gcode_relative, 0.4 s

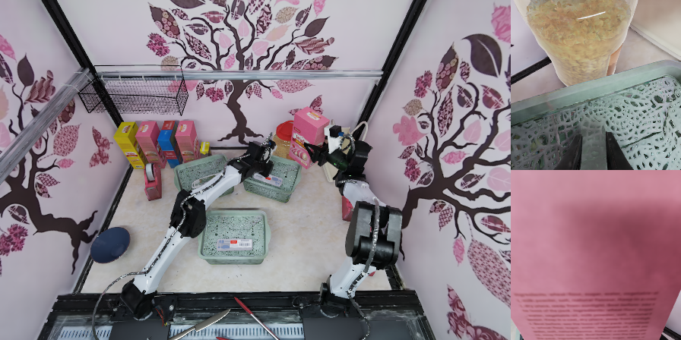R 493 -282 301, 77 63 0, 63 -77 1, 60. L 546 -132 110, 60 -51 -62, -65 -76 1, 22. Camera -128 -59 891, 64 -1 -77, -1 -100 0

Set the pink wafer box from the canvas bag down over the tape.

T1 G91 G1 X0.0 Y0.0 Z0.0 A0.0 B0.0 C0.0 S20.5
T2 G91 G1 X0.7 Y-0.1 Z0.5 A-0.2 B-0.2 C0.0 S0.0
